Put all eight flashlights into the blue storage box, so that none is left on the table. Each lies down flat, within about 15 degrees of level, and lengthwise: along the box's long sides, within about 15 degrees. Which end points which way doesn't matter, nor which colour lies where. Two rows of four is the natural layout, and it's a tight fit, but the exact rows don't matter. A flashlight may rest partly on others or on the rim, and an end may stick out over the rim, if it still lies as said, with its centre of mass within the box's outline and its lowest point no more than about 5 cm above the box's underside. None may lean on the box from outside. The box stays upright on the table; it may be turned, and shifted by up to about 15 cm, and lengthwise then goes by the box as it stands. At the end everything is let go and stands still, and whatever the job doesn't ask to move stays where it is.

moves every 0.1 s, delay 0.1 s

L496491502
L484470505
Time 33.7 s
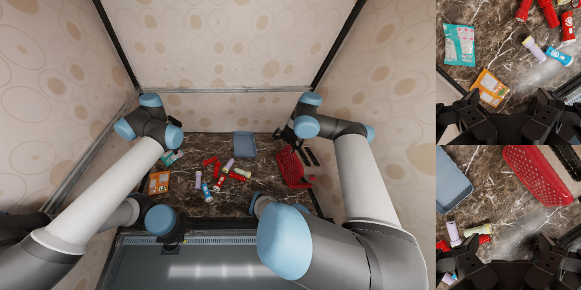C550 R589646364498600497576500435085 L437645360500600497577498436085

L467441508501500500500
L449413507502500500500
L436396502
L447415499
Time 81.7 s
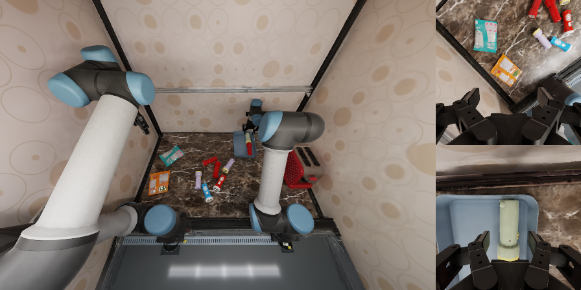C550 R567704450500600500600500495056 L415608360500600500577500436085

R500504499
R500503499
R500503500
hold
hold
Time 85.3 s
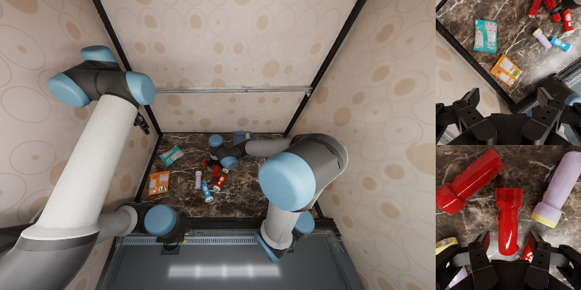C550 R499707367500600500599500485056 L415608360500600500577500436085

hold
R500502503500502500500
R499504505500503500500
R499510505500503500500
R499515504
R500516504
R500519503
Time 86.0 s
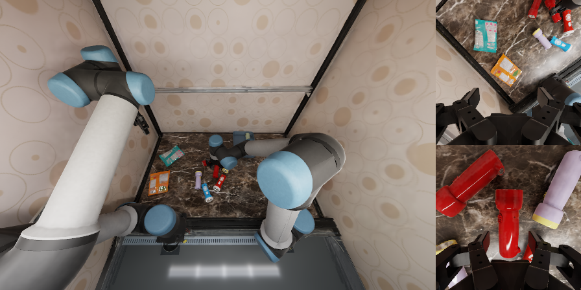C550 R498709368500600500599500483056 L415608360500600500577500436085

R501522501
R501520501
R501522500
R501523500
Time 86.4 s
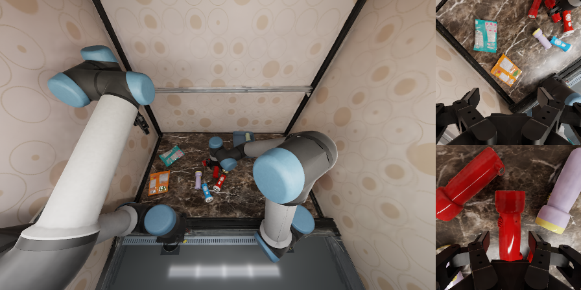C550 R498713368500600500598500483056 L415608360500600500577500436085

R501521500
R501517500
R501512500
R502508500500501500460
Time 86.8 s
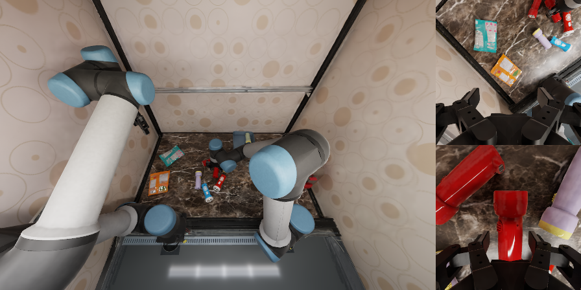C550 R498717368500600500598500482056 L415608360500600500577500436085

R502506499500501500460
R502504499500500500460
R501503499
R501502500499500500460
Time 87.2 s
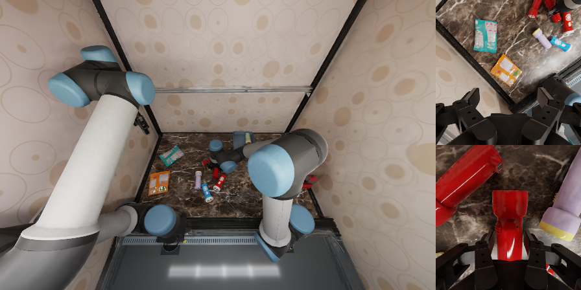C550 R498718368500600501598500482034 L415608360500600500577500436085

R501499499499500500466
R501499499499500500466
R501499499499500499466
R501499499
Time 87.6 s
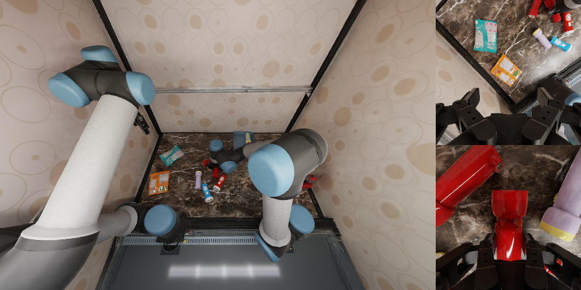C550 R498718368499600500598501482034 L415608360500600500577500436085

hold
hold
hold
R501493499
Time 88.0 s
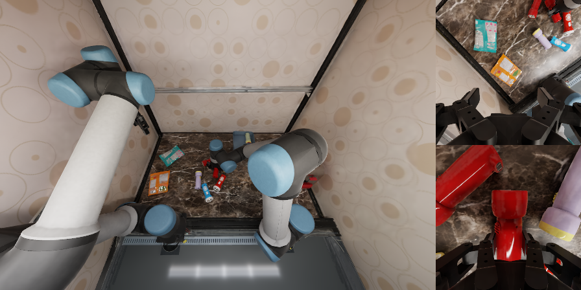C550 R499718368500600500598500482034 L415608360500600500577500436085

R500487499
R500481499
R500476501
R499473501
R499475502
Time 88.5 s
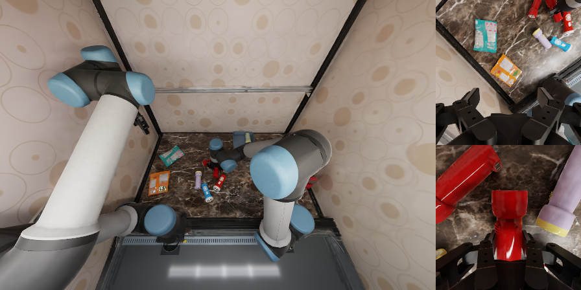C550 R499714367501600499598499482034 L415608360500600500577500436085

R498474502
R498473502
R498472502
R498471502
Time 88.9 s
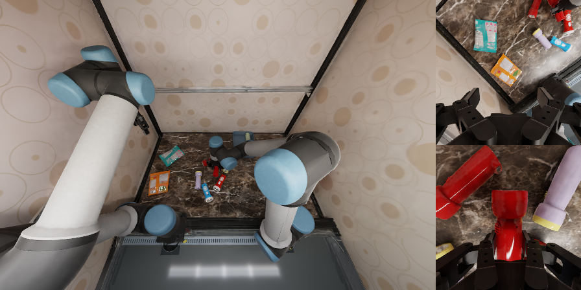C550 R499709367501600499598499482034 L415608360500600500577500436085

R498470502
R499473502
R499473502
R499473502
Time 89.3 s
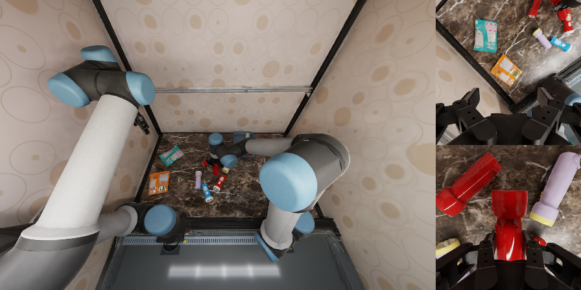C550 R499704367501600499598499482034 L415608360500600500577500436085

R498472502
R498470502
R498470502
R499473502
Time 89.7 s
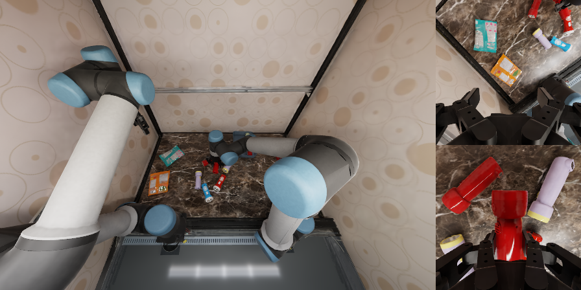C550 R499698368501600499598499482034 L415608360500600500577500436085

R499479502
R499485502
R499489501
R499492502
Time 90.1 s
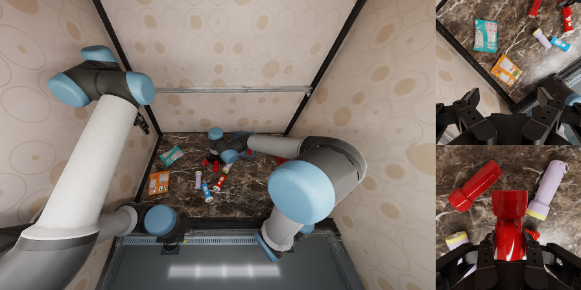C550 R499695368501600499598499482034 L415608360500600500577500436085

R499493501
R499496501
R499498500
hold
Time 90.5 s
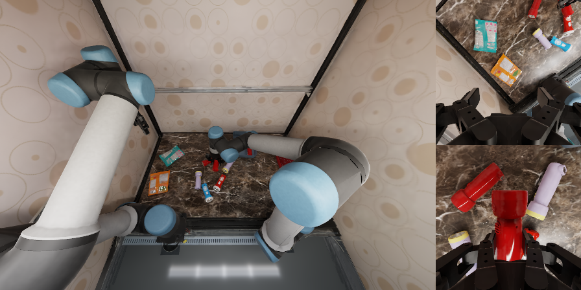C550 R499693368500600500598499482034 L415608360500600500577500436085

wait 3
R504502506
R517502524500498500490
R536502548500497500490
R560503574500495500490
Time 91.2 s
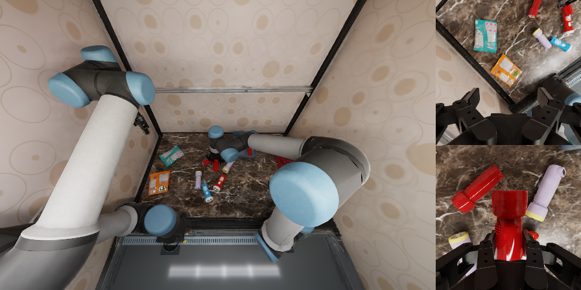C550 R501693371500600500599500483034 L415608360500600500577500436085

R584504595500493500490
R573504579500495500490
R589505583500494500490
R601505582500494500490
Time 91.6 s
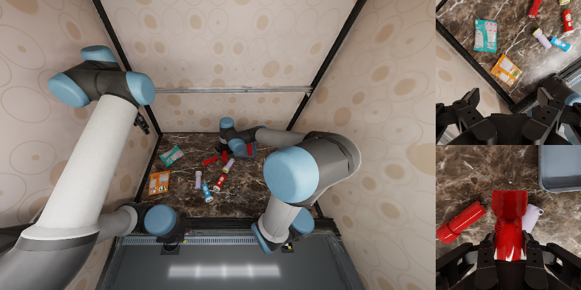C550 R518693391500600500599500488034 L415608360500600500577500436085

R583505564500495500490
R590505562500495500490
R586505553499495500490
R574505542499496500490
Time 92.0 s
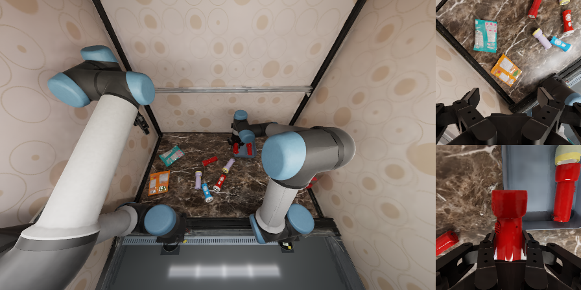C550 R539694407500600500600500493034 L415608360500600500577500436085

R554504529
R534503517
R519503509
R510503504
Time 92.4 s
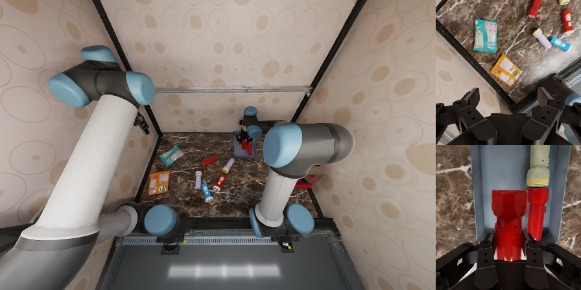C550 R551694414500600500600500495034 L415608360500600500577500436085

R505503502
R503503501
R502502500
hold
